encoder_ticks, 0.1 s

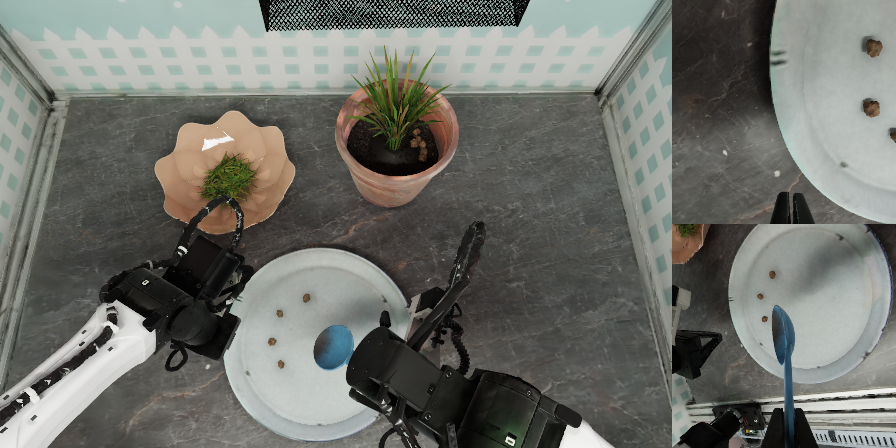R joints 60 69 75 -67 8 83, 157 -73 242, 34 35 -87, -33 -82 -46, 4. L joints -31 88 61 -57 1 -6, 237 163 87, 7 -5 -100, -40 -92 2, 0. Camera 58 -34 916, 40 1 -91, 0 -100 -1
2733,2832,2902,1288,2137,2995,4,1698,3046,2737,1396,2054,1975,0

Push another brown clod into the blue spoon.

2781,2815,2821,1367,2133,3072,0,1635,3108,2752,1427,2084,1939,0
